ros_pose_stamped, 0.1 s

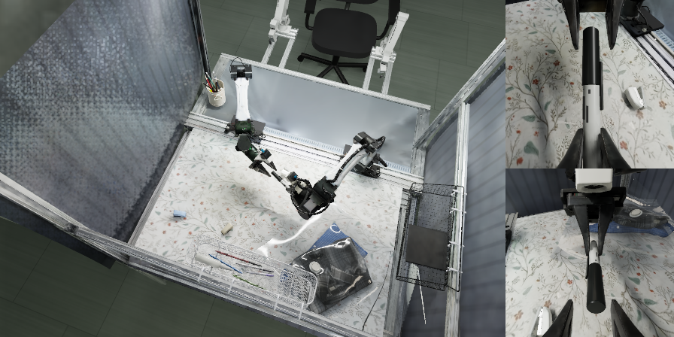R 241 -88 158, 34 88 -34, 93 -38 -3, 38. L 285 11 137, -30 -74 -61, -93 38 0, 14. Camera 866 33 1448, -43 -14 -89, -32 95 0
right_pose: {position: {x: 0.2408, y: -0.0881, z: 0.1582}, orientation: {x: -0.683, y: -0.451, z: -0.470, w: 0.330}}
right_gripper: {position: 0.0377}
left_pose: {position: {x: 0.2848, y: 0.0110, z: 0.1374}, orientation: {x: 0.500, y: -0.743, z: 0.248, w: 0.368}}
left_gripper: {position: 0.0140}

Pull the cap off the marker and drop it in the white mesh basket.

right_pose: {position: {x: 0.2457, y: -0.0834, z: 0.1673}, orientation: {x: -0.675, y: -0.450, z: -0.486, w: 0.326}}
left_pose: {position: {x: 0.2848, y: 0.0110, z: 0.1375}, orientation: {x: 0.501, y: -0.744, z: 0.248, w: 0.368}}
left_gripper: {position: 0.0000}
